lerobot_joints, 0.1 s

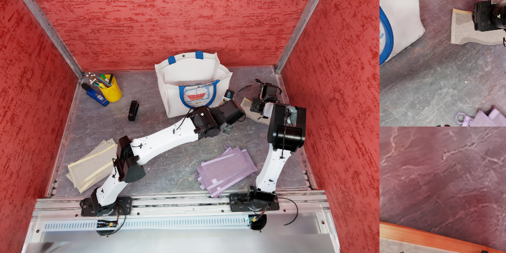R joints -13 118 67 -1 1 4, 479 -421 17, 59 -17 -79, -28 -96 0, 57. L joints -66 129 132 -56 -24 -32, 293 -181 223, 59 -31 -74, -44 -90 3, 3. Camera -115 -40 934, 47 -1 -88, -3 -100 -1
{"right_j1.pos": -12.8, "right_j2.pos": 118.2, "right_j3.pos": 66.5, "right_j4.pos": -0.6, "right_j5.pos": 0.5, "right_j6.pos": 3.8, "right_grip.pos": 60, "left_j1.pos": -66.2, "left_j2.pos": 129.3, "left_j3.pos": 131.7, "left_j4.pos": -56.1, "left_j5.pos": -24.3, "left_j6.pos": -32.1, "left_grip.pos": 3}

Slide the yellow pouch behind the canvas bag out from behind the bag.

{"right_j1.pos": -9.5, "right_j2.pos": 112.7, "right_j3.pos": 58.7, "right_j4.pos": -3.4, "right_j5.pos": 1.2, "right_j6.pos": 4.8, "right_grip.pos": 61, "left_j1.pos": -66.2, "left_j2.pos": 129.3, "left_j3.pos": 131.7, "left_j4.pos": -56.1, "left_j5.pos": -24.3, "left_j6.pos": -32.1, "left_grip.pos": 3}
